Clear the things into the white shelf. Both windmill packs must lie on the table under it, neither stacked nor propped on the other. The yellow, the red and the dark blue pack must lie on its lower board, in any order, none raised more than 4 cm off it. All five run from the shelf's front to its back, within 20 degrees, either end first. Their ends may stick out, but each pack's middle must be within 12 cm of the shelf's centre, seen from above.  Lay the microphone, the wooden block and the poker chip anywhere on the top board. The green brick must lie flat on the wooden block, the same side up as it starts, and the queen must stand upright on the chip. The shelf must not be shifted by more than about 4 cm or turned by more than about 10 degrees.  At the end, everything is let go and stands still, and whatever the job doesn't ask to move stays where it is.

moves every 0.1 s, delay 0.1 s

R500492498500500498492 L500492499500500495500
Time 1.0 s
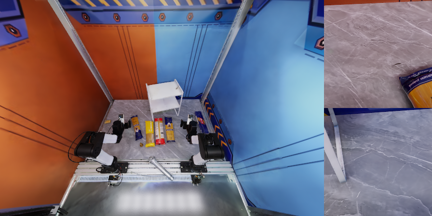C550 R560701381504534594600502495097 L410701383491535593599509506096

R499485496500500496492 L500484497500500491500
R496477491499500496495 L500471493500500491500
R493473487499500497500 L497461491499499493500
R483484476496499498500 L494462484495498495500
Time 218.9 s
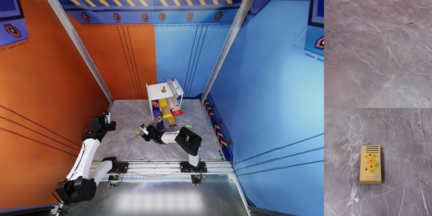C550 R457706349431556546555499583063 L400673356490567574599501513044

hold
L500503500
L500503499
L500503499
L500502499
L500503499
L499502499
L499502499
L500502499
hold
R491503505
R481505510
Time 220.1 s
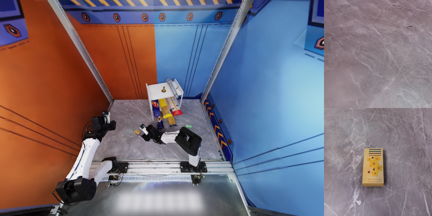C550 R456706349431555546554498584063 L400673357490566574599500513044

R466510516
R458515519
R462522518
R470527515
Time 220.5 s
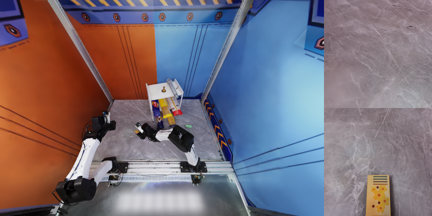C550 R443708355429553546553498585063 L400673357490566574599500513044

R484529511498501497500
R490528509
R495523506
R496518505
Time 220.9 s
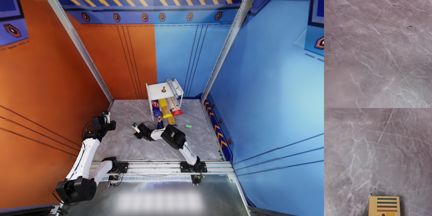C550 R436717358430556544552498585063 L400673357490566574599500513044

R497513504
R496508505
R497504504
R498501504
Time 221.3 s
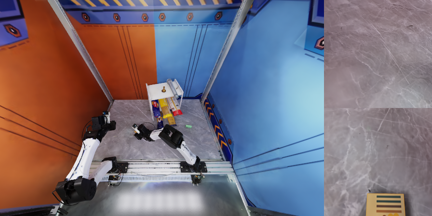C550 R435722359431557544552498585063 L400673357490567574599500513044

R499499503
R500499503
R500500503
R501500503
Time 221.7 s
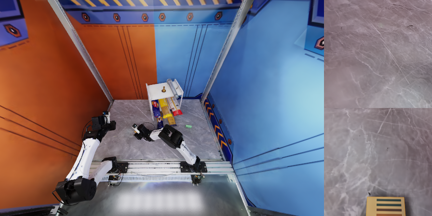C550 R435722359430556544552498585063 L400673357490567574599500513044

R501501502
R501501502
R501501502
hold
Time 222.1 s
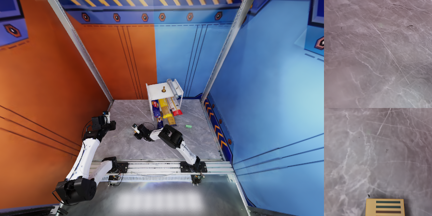C550 R435722359430556544553498585063 L400673357490567574599500513044

hold
hold
hold
R500499500500500500460
R500499500500500500460
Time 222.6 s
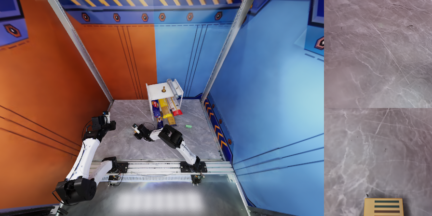C550 R435722359430556545553498585054 L400673357490567574599500513044

R501500500500500500460
R500500500500500500472
R500500499500500500472
R500500499500500500472
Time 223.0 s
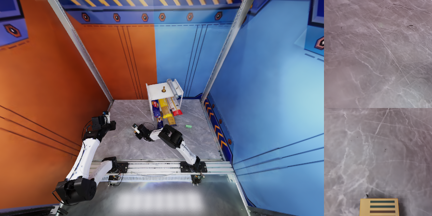C550 R435722359430556545553498585028 L400673357490567574599500513044

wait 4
R501492500
R502484500
R508467501500501500490
R513450501500503501490
R525428503501506502490
R536416504502509503490
R548416507501511501490
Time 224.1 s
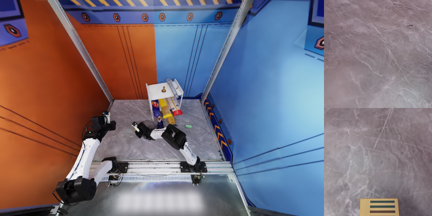C550 R437709359431554547555499583028 L400673357490567574599500513044

R554424508500512499490
R557433508499512497490
R559441506497512496490
R559443508497511495490
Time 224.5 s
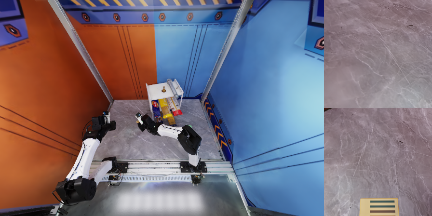C550 R450681364434549557565499576028 L400673357490567574599500513044

R559438510497510496490
R557431512498509498490
R558428510499508499490
R557430509499507498490
